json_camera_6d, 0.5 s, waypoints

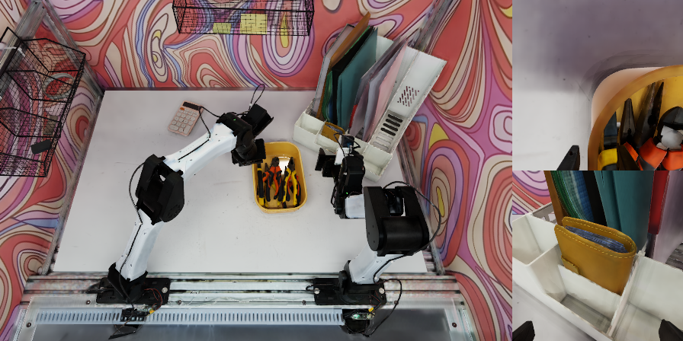R 258 -61 1003, 1 -67 74, 100 4 3, 91. L -8 -32 1005, 19 31 93, 98 -16 -15, 27. Camera 933, 0 -47 -88
{"right": {"position": [0.258, -0.061, 1.003], "rotation": [0.049, -0.742, -0.668, 0.999, 0.043, 0.026], "gripper": 0.091}, "left": {"position": [-0.008, -0.032, 1.005], "rotation": [-0.107, -0.937, 0.332, 0.976, -0.163, -0.147], "gripper": 0.027}}

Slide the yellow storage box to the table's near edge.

{"right": {"position": [0.258, -0.061, 1.003], "rotation": [0.049, -0.742, -0.668, 0.999, 0.043, 0.026], "gripper": 0.091}, "left": {"position": [-0.009, -0.027, 1.011], "rotation": [-0.101, -0.936, 0.337, 0.977, -0.157, -0.143], "gripper": 0.026}}
